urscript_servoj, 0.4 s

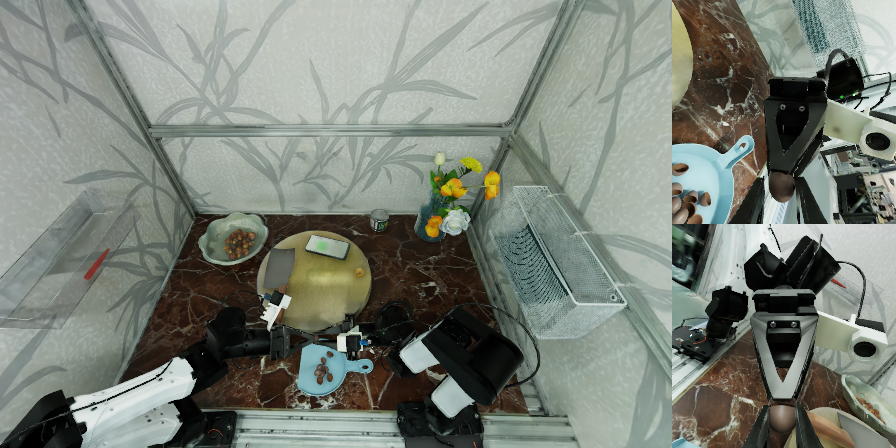R joints 37 90 12 83 -55 -25, 153 -15 182, -4 100 4, 88 1 48, 20. L joints -43 59 19 25 37 -51, 150 12 187, 12 -97 -22, -47 -25 85, 23. Camera -112 -62 888, 67 -1 -75, -3 -100 -2
servoj([0.6426, 1.5727, 0.2128, 1.4438, -0.9554, -0.4315]) # right
rq_move(202) # right
servoj([-0.7511, 1.0354, 0.3387, 0.4364, 0.6383, -0.8890]) # left
rq_move(195) # left

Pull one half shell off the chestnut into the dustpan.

servoj([0.6426, 1.5726, 0.2128, 1.4408, -0.9554, -0.4315]) # right
rq_move(233) # right
servoj([-0.7535, 1.0459, 0.3392, 0.4460, 0.6406, -0.8896]) # left
rq_move(196) # left
